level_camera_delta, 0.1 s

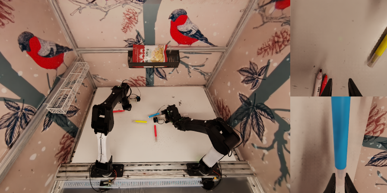R 137 805 503, -34 60 72, -20 -80 57, 14. L -137 800 541, 16 98 8, 33 2 -94, 26. Camera 881, 0 77 64, 100 0 0

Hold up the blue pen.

R517503492483508492486 L462510491495512501497
